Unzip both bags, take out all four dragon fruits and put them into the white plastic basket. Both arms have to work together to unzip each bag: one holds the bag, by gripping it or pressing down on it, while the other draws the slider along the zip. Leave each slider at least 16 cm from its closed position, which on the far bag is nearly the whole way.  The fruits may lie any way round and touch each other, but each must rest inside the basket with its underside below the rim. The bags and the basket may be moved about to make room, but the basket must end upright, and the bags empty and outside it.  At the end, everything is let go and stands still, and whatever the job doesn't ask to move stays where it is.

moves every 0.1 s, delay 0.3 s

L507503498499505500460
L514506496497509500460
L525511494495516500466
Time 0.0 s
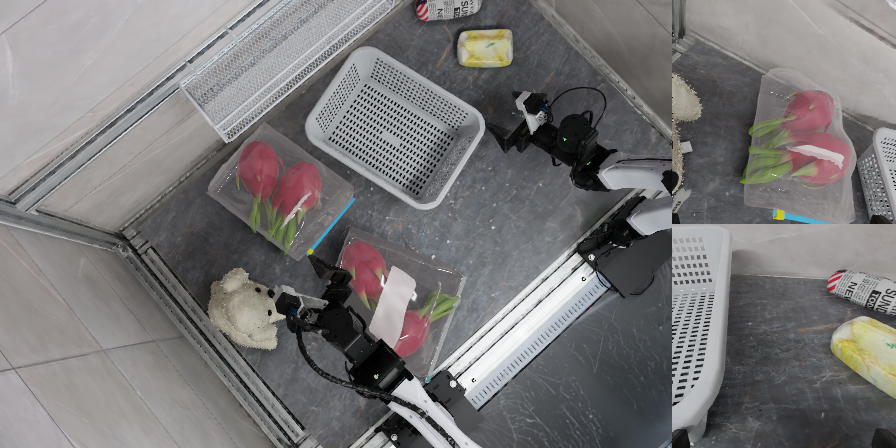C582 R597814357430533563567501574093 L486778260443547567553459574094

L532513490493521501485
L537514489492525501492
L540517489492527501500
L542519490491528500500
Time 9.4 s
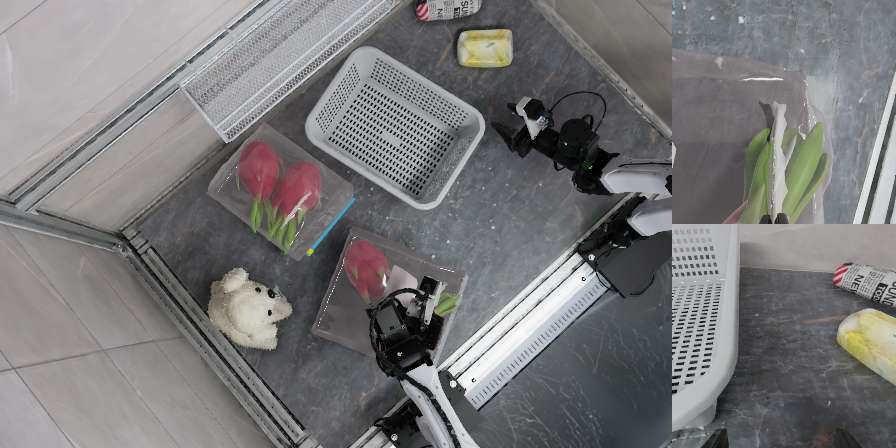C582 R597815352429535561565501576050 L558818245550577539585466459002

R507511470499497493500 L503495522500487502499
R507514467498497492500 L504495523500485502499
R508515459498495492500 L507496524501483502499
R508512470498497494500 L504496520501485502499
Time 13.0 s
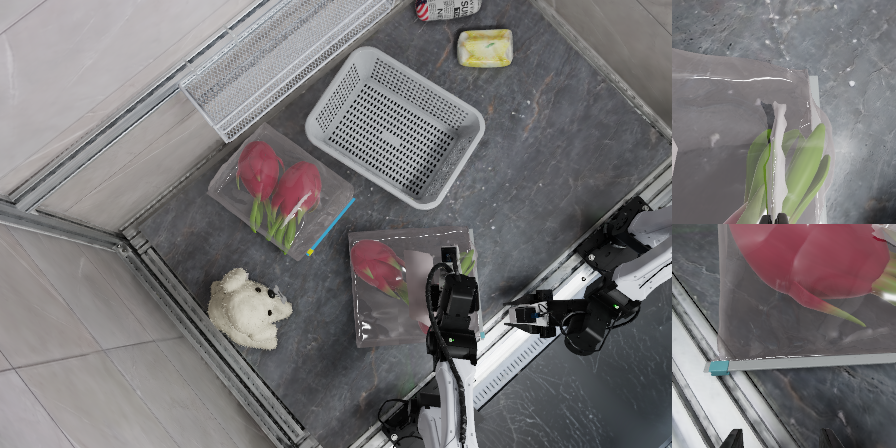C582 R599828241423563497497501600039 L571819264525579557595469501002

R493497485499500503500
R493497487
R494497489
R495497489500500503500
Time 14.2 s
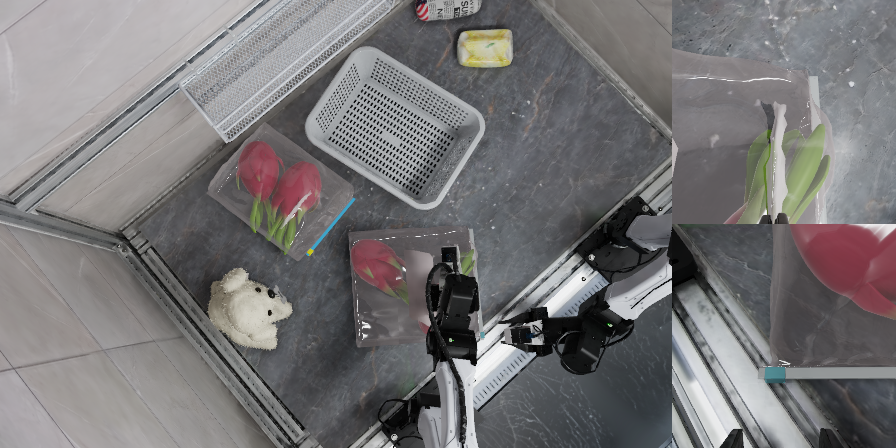C582 R597831231423564494493500600039 L571819264525578557595469501002

R498498498
hold
hold
hold
hold
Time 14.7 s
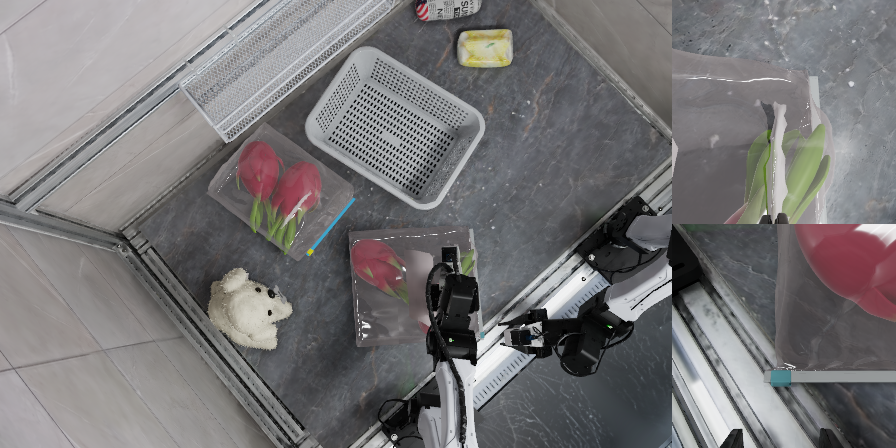C582 R596831230423563494493500600039 L571819264525578557595470500002

hold
hold
hold
R493506499
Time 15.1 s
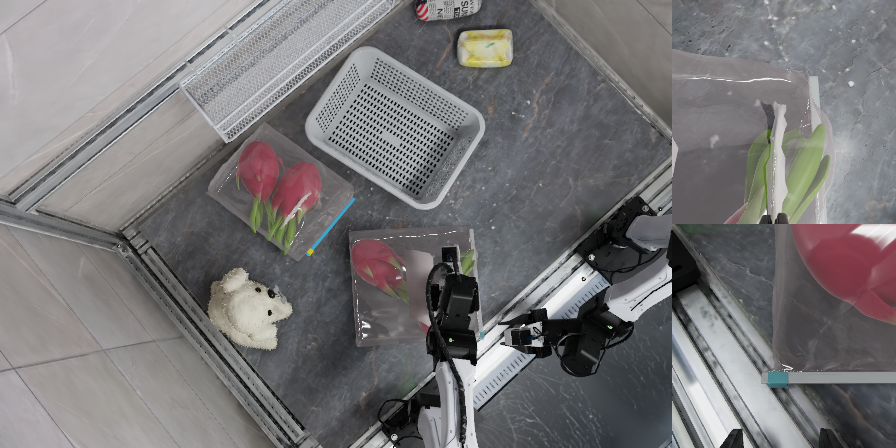C582 R596831231422563495493500600039 L571819264525578557595470500002

R487511498
R488510499
R487509499499498500500
R488506497498497500500
R488508496498497500500
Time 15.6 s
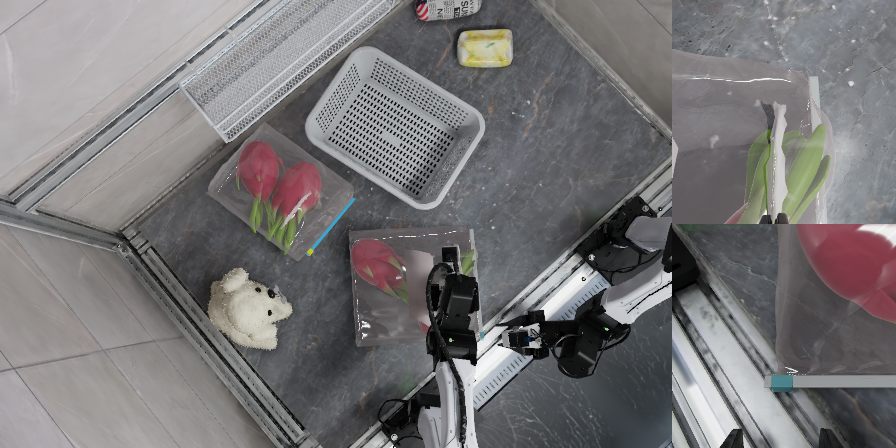C582 R595833230422563496494499600039 L571819264525578557595470500002

R490509496499497499500
R491507495499497499500
R491505495498497499500
R492506496498498499500
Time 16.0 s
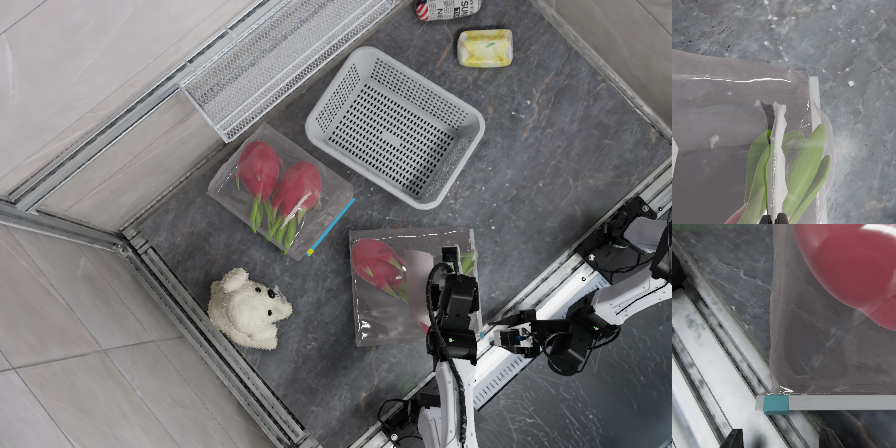C582 R591835230422562496494499600039 L571819264525578557595470500002

R492507497
R494506498
R496503498
R499502499
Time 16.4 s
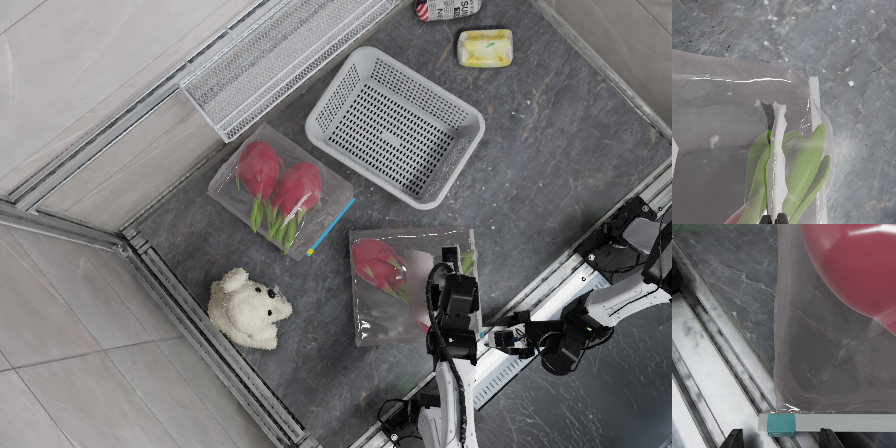C582 R589837229422562495493499600039 L571819264525578557595470500002

R499502499
R500502500
R500502500
R500502500
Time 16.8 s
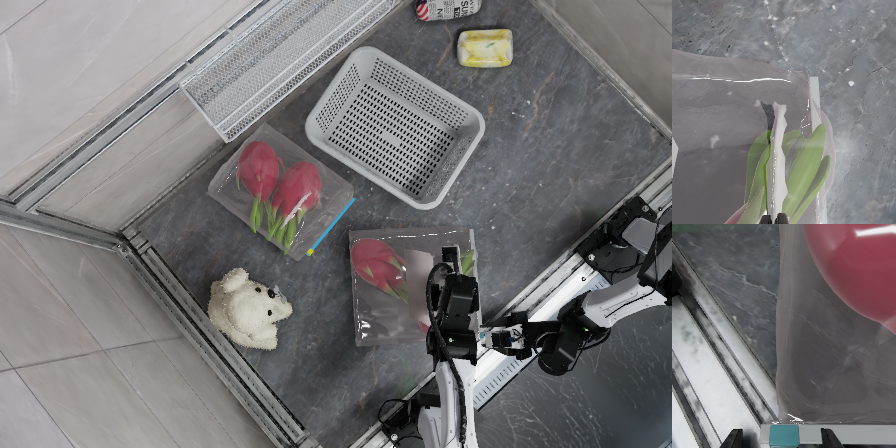C582 R588838229421562495493500600039 L571819264525578557595470500002

hold
hold
hold
R501502501
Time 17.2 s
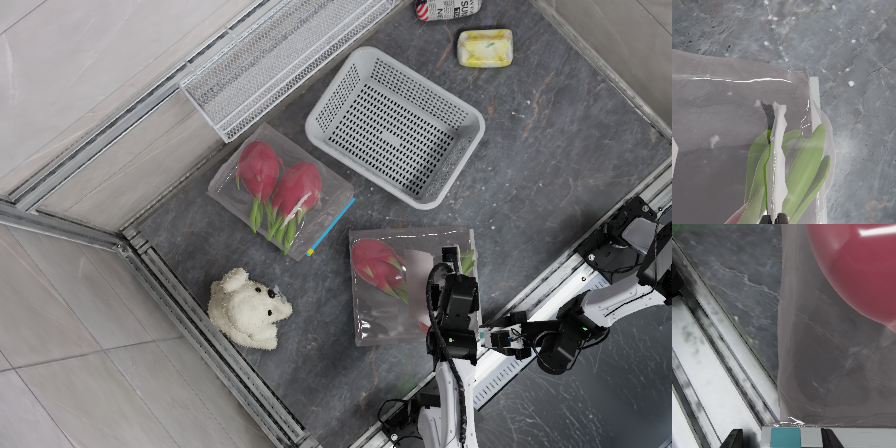C582 R587838229422562493492500600039 L571819264525578557595470500002

R501502501
R501501501
R501501501
R501501501501499500461
R501501501501499500461
R501502502501500500484
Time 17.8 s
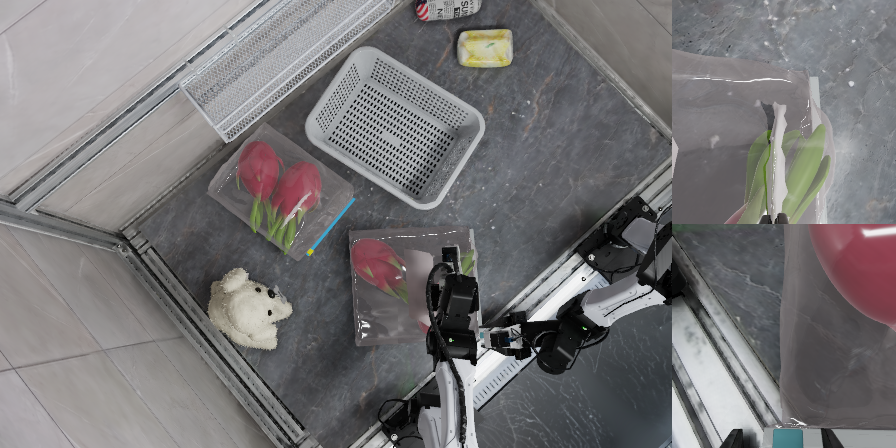C582 R587838229422562493491501600039 L571819264525578557595470500002

R502502500500499500488
R502502500500499500488
R502502500500500499488
R501501500
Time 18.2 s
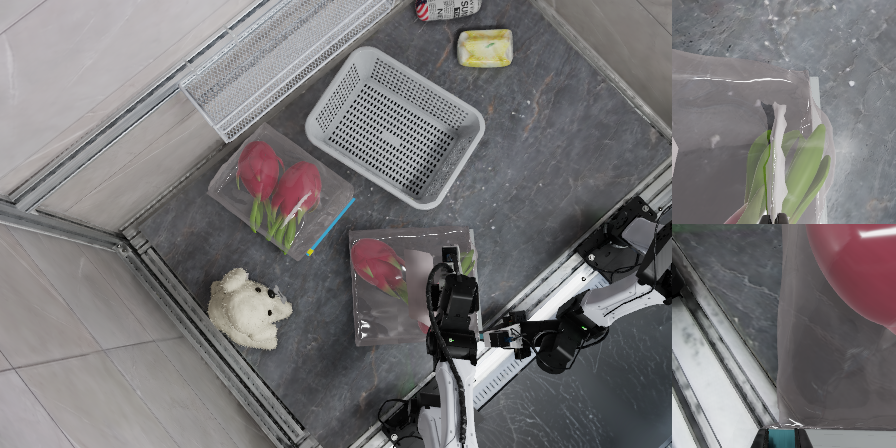C582 R587838229422562493492500600013 L571819264525578557595470500002

R501502501
hold
hold
R502501500
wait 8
R500500505501500500507
R499500509
R499500523
R498500537
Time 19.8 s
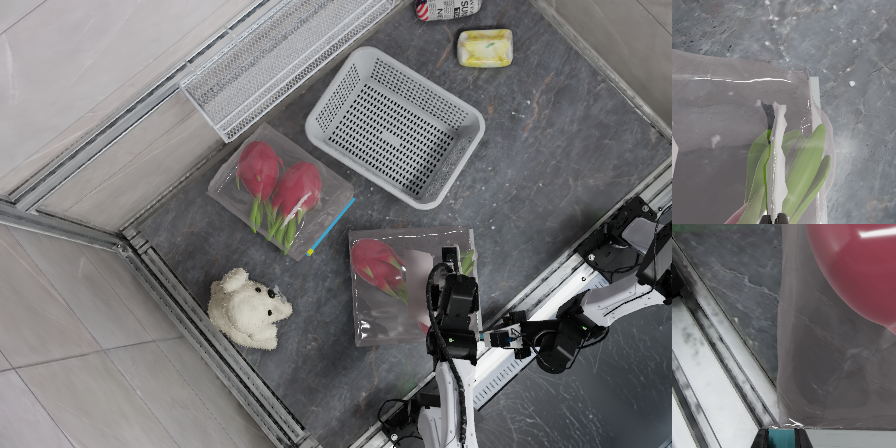C582 R587838229422562493491500600013 L571819264524578557595470500002

R497500539
R497500540
R496500541
R496501542
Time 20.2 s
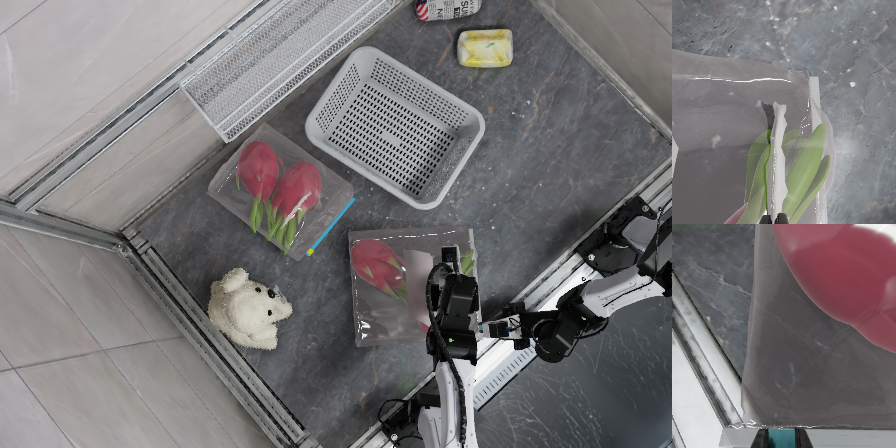C582 R587838234422562493491500600013 L571819264524578557595470500002

R496501543
R495501544
R496502543
R496502544
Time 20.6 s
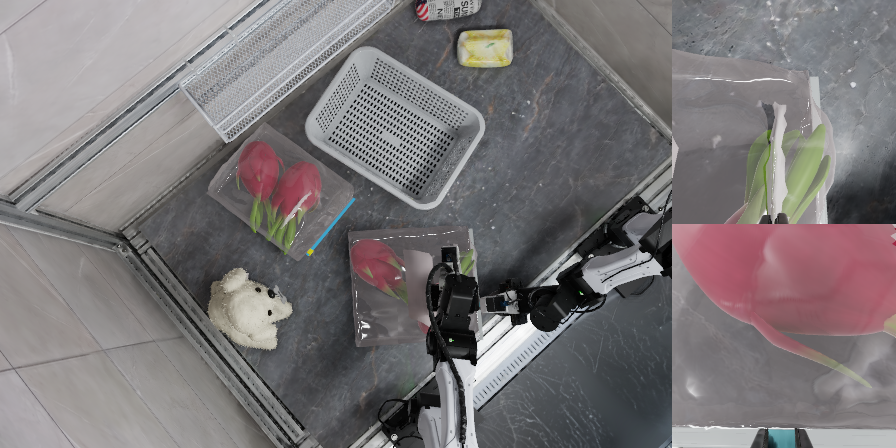C582 R586837248423563493492501600013 L570819264524578557595470501002

R496502543
R496503541
R497503528 L502500499
R498503523 L503500499
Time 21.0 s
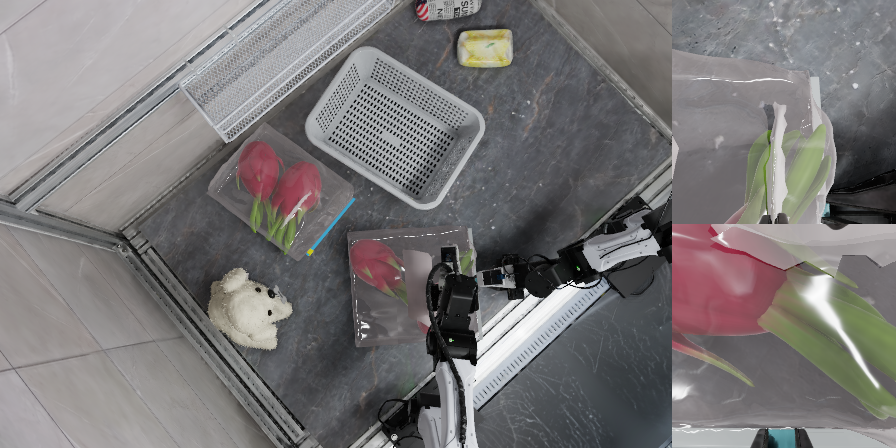C582 R584837262422563493492502600013 L570819264523578558596471501002

R499503521 L503500499
R500503522 L504500499
R500504519 L504500499
R500504516 L504500499
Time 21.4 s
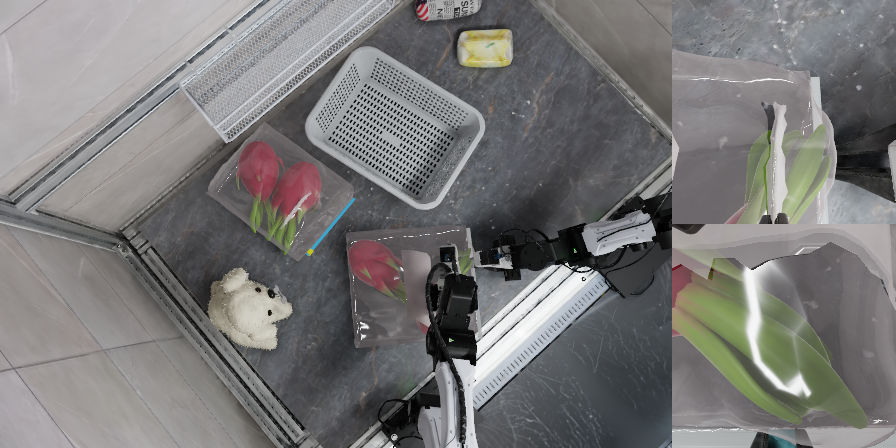C582 R583837272422562492492502600013 L569819264522578558596471502002

R501504514 L504500499
R501504513 L504500499
R501504512 L504500499
R501504511 L503500499
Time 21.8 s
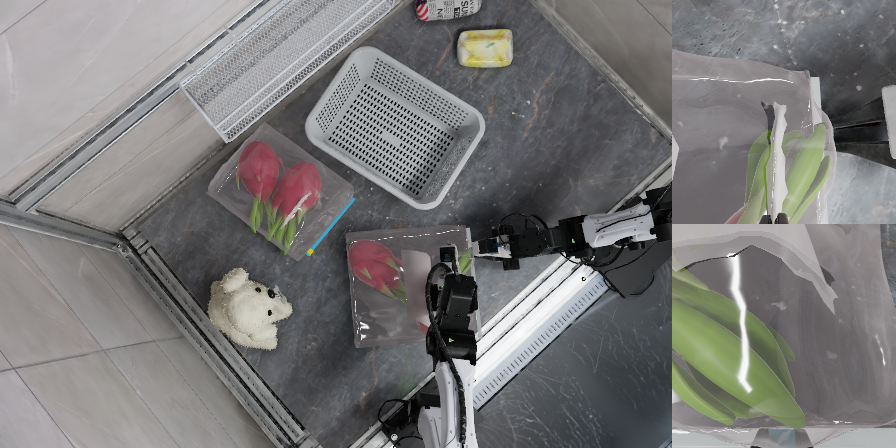C582 R583837277422562492492502600013 L569819264522578558596471502002

R501504510 L503500499
R501504507 L503500499
R501504505 L503500499
R501504503 L503500499
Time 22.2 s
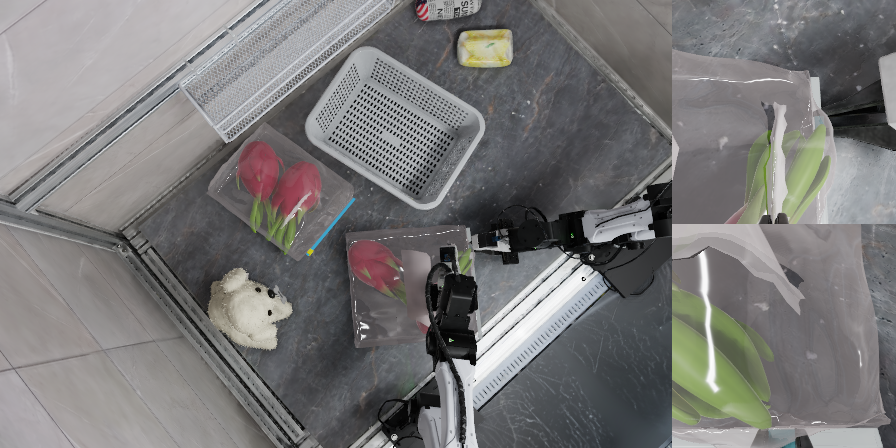C582 R582837280422562492492502600013 L569819264522578558596471502002

R502505503 L503500499
R502505503 L503500499
R502504503 L503500499
R501504503 L503500499
R502504503 L503500499
R502504502 L503500499
R502504502 L503500499
R502504502 L503500499
R502504502 L503500499
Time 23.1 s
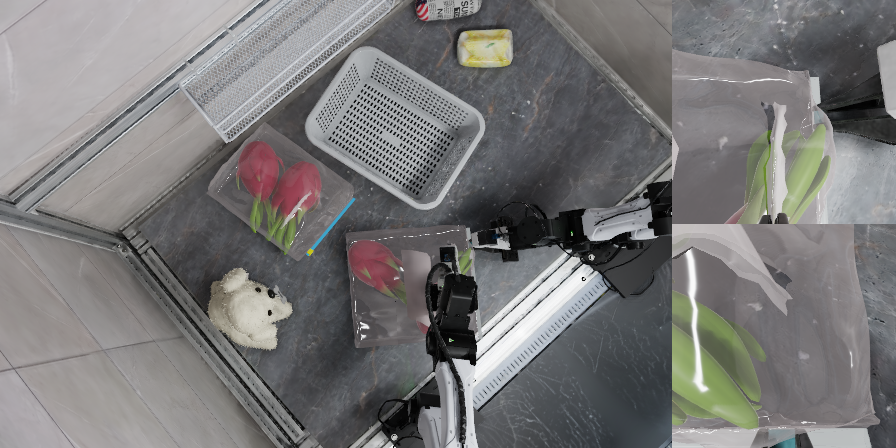C582 R582837281422562492492502600013 L569819264522578558596471502002

R501504502 L503500499
R502504502 L503500499
R504503502501500499515 L503500499
R507501502501500499515 L503500499
R511494501501497499510
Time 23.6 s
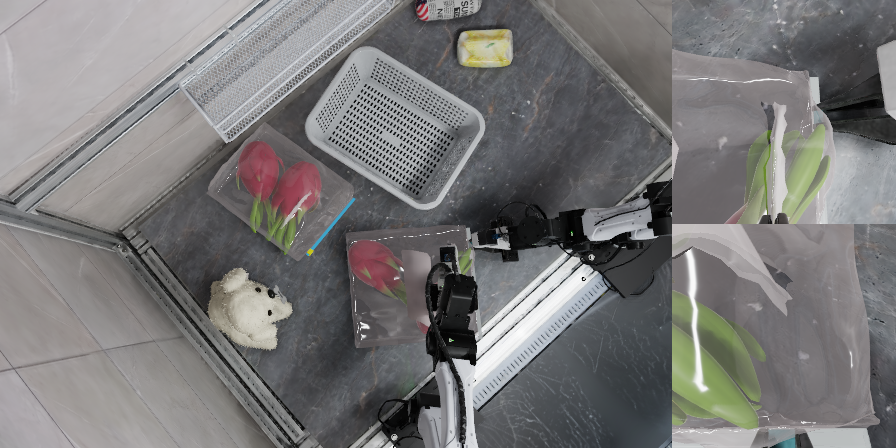C582 R582837281422562492491502600013 L570819264522578558596471502002

R515488499501493500500 L498501500
R515485497501486499500 L496501500
R510481494501481500500 L491502502500495503499
R506479490501476501500 L488502502500494503499
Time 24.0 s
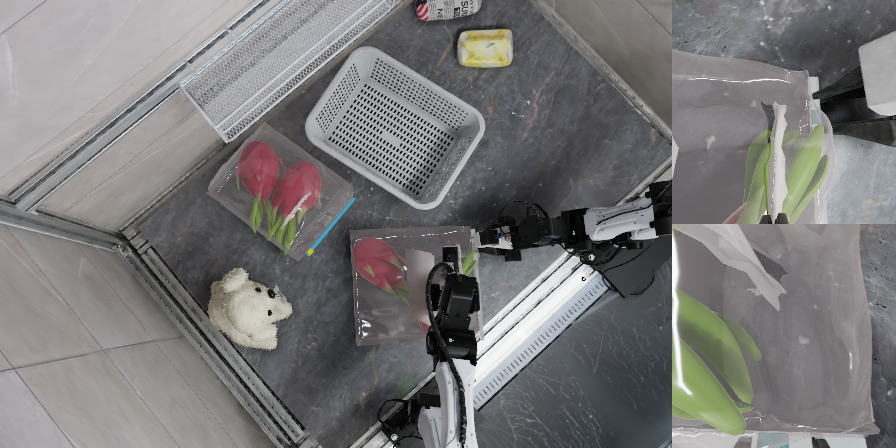C582 R585838282424564491490503599027 L572818264527578557595468498002

R503476487501473503500 L488502502500494503499
R501472485500471504500 L489502502500494503499
R503471484499470505500 L491502502500495503499
R505471483498470506500 L492498500500496501499
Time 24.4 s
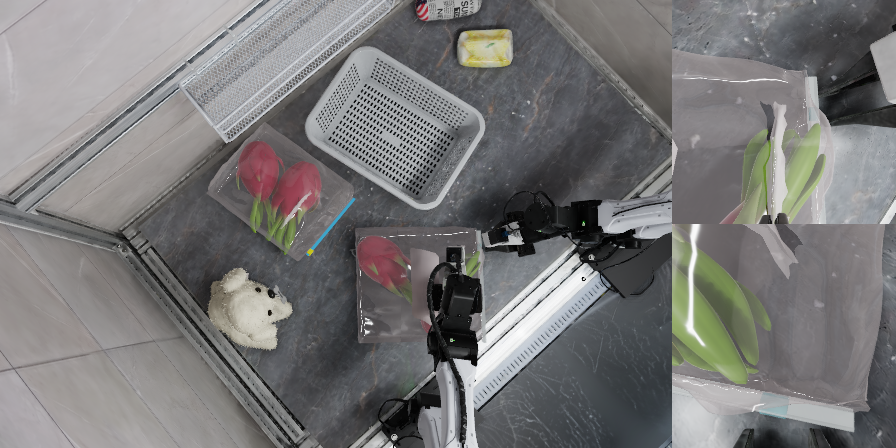C582 R591837282431569480476505597028 L574818263530577556594467496002

R507472482498470506500 L493493498500498499499
R505475484498475506500 L493484495500500495499
R501477487499479507500 L493475492500502492499
R499480490499484507500 L492463489501505488499
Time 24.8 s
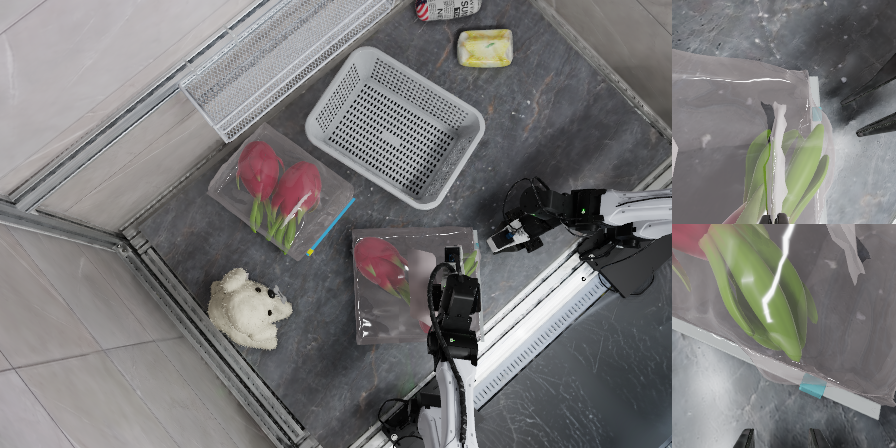C582 R594833279440570461453508588028 L572819264526578556595469498002

R497481492499487507500 L492457487502507486499
R495483494500490507500 L496465487501508488499
R493484496500491507500 L497466486501509487499
R493484497500492507500 L496465485501511485499
